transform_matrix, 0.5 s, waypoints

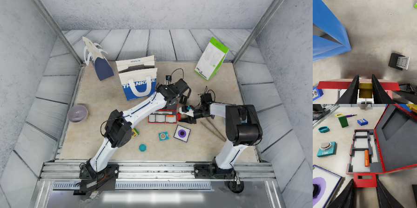R 306 -149 12, 2 84 -55, 100 -3 0, 46. L 400 -60 105, 51 2 -86, -2 -100 -3, 26. Camera 0 0 850, 43 0 -90, 0 -100 0
right matrix: 0.020 1.000 0.022 0.306 0.549 -0.030 0.835 -0.149 0.835 -0.005 -0.550 0.012; gripper: 0.046
left matrix: 0.859 -0.015 0.511 0.400 -0.029 -0.999 0.019 -0.060 0.510 -0.031 -0.859 0.105; gripper: 0.026

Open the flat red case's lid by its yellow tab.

right matrix: 0.015 1.000 0.016 0.304 0.575 -0.022 0.818 -0.151 0.818 -0.003 -0.575 0.010; gripper: 0.000
left matrix: 0.861 -0.008 0.509 0.403 -0.020 -1.000 0.018 -0.060 0.508 -0.026 -0.861 0.099; gripper: 0.025
